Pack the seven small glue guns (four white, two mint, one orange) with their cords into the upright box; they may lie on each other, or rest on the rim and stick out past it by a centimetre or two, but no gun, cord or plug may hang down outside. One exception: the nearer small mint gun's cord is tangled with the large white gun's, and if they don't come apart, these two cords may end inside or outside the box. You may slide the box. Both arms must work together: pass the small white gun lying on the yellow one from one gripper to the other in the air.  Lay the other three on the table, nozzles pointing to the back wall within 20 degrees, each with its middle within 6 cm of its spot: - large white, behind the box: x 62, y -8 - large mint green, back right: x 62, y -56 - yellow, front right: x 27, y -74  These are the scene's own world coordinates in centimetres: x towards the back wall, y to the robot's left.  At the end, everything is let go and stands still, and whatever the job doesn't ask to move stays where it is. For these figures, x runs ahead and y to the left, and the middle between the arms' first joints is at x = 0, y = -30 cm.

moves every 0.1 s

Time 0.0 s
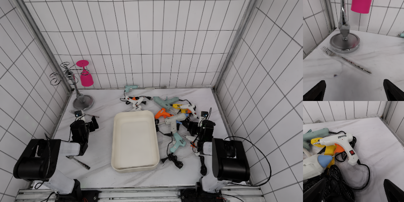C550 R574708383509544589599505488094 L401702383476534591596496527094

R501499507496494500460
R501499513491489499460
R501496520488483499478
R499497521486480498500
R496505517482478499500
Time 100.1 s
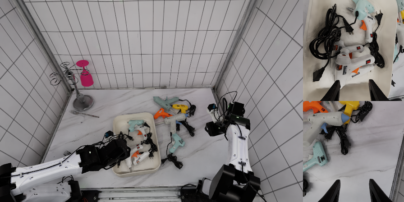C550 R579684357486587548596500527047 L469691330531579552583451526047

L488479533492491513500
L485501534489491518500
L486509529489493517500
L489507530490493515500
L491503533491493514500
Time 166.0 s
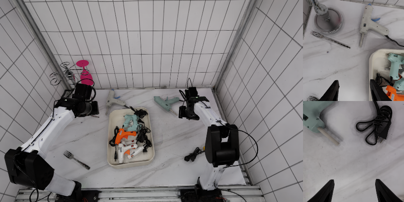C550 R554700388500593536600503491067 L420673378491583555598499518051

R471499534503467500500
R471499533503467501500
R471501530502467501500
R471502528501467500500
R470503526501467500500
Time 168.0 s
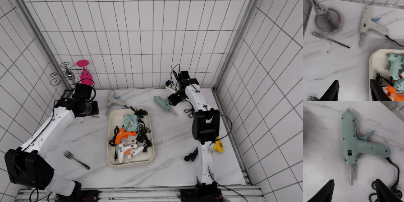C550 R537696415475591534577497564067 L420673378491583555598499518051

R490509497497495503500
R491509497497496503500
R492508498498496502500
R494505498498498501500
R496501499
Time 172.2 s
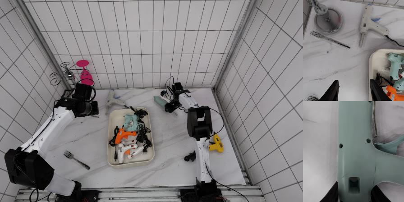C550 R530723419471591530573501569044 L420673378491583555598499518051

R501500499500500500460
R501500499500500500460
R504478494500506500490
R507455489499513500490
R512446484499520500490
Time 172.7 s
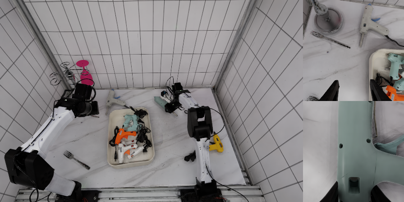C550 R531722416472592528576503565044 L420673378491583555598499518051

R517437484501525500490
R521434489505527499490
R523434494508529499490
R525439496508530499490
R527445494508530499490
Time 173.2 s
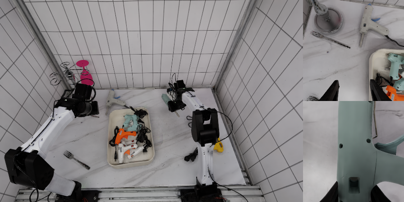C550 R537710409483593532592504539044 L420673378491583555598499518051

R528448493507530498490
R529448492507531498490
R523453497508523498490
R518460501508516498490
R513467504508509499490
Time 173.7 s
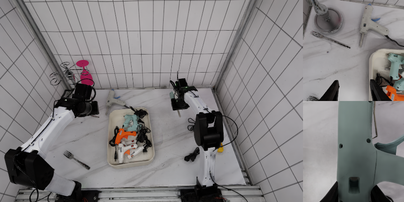C550 R542703405493594534599502514044 L420673378491583555598499518051

R510471505508506499490
R509471505508504499490
R508470506508503499490
R506471507508502499490
R506476507507502498490
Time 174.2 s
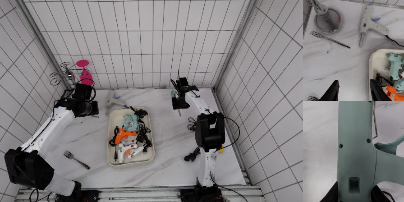C550 R543698405494593537599502511044 L420673378491583555598499518051

R505484507505501498490
R503492507503500499490
R502497505
R500500503
R499501501
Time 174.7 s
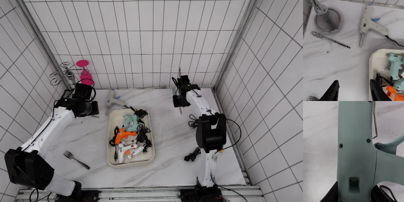C550 R544695406495591540600501510044 L420673378491583555598499518051

R498502501
R499502501
R499502501
R499502501
R499503501
R499503500
R499503500
R499503500
R498514511500502500490
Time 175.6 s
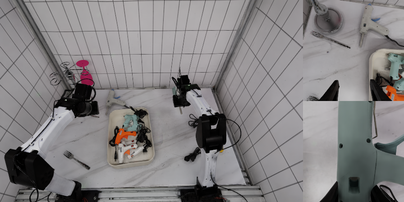C550 R544695407495591541599500511044 L420673378491583555598499518051

R496524521
R495534531500504500490
R496532525500504500490
R496534524499505501490
R495534524499506502490
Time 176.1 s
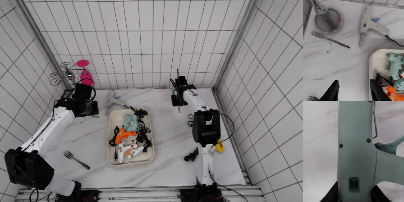C550 R544703416498591541600499509044 L420673378491583555598499518051

R494534529500506502490
R495531523500506502490
R495530517500505501490
R494525514500504501490
R494522515500504501490
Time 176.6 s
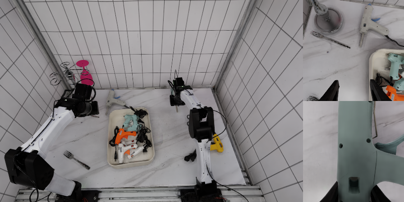C550 R543713423498591541600500505044 L420673378491583555598499518051

R493522514500503501490
R494520510
R494518507
R495516507
R494516507
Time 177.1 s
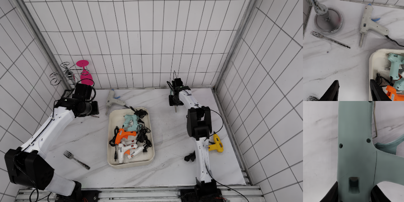C550 R542717427498591541600500504044 L420673378491583555598499518051

R494516507
R495517507
R495514506
R496512504
R497509502
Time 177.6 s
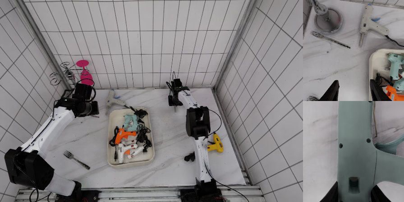C550 R542720428498591541600500504044 L420673378491583555598499518051

R496508502
R496508502
R496508502
R497508502
R497507501
R498505500
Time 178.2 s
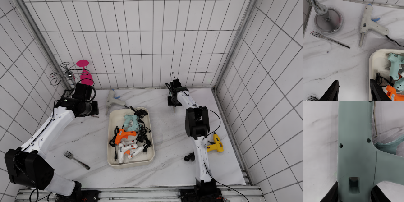C550 R541721429499591541600500503044 L420673378491583555598499518051

R500502500
hold
hold
R500500499500500500526
R500500499500500500526
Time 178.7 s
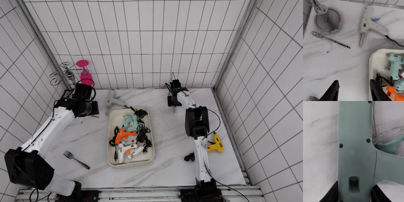C550 R541722429499591542600500503045 L420673378491583555598499518051

R501500499500500500524
R501501496
R501502496
R501502496
R501502496
R501481490
R501461485
R503443474499501500500
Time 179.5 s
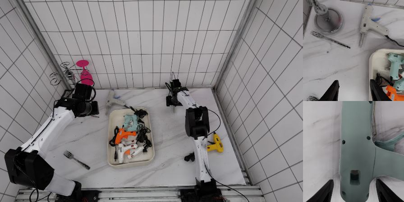C550 R541719428499591541600500503069 L420673378491583555598499518051

R504428467
R505425460502502500500
R506434452501503500500
R507449447499503499500
R507457446497503499500
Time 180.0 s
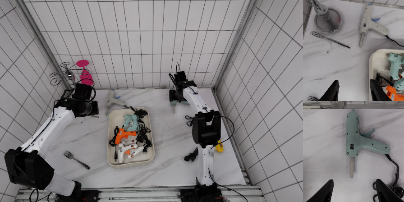C550 R543691415499588547600501500069 L420673378491583555598499518051

R507458447498504499500
R508456447498504499500
R508455445499504499500
R509454445499504499500
R509456444498504499500
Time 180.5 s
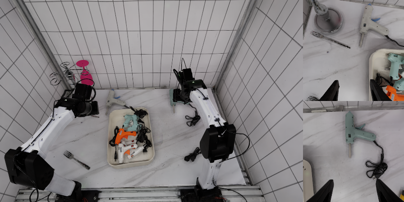C550 R545671398501586552600501496069 L420673378491583555598499518051

R509458444497504499500
R507476458495503499500
R505490473495502499500
R503499486496501499500
R502503490496501499500
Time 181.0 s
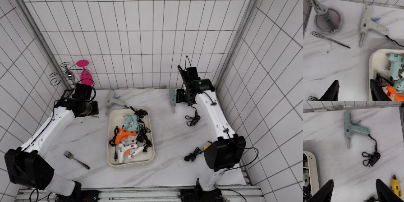C550 R547662388503586551600501494069 L420673378491583555598499518051

R501502492497500499500
R501502493497500500500
R501501494
R500500496
R500499498
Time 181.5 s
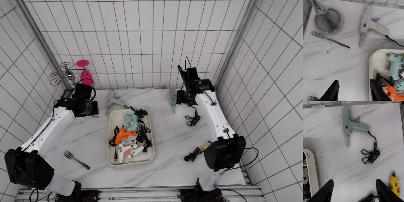C550 R548663386503587548600500493069 L420673378491583555598499518051

hold
R499498500
R499498500
R499498500
R499498500
R499498500
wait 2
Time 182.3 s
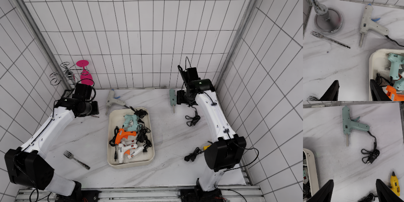C550 R548662386503587549600500493069 L420673378491583555598499518051

hold
hold
hold
hold
hold
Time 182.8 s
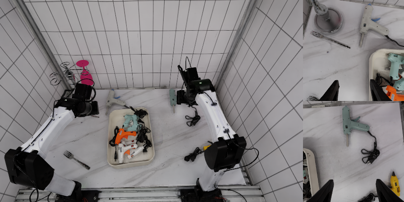C550 R548662386503587549600500493069 L420673378491583555598499518051

hold
hold
hold
hold
hold
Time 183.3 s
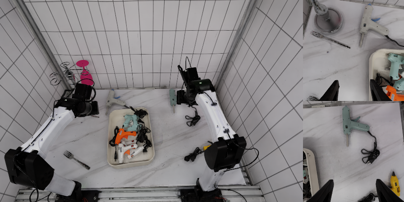C550 R548662386503587549600500493069 L420673378491583555598499518051

done
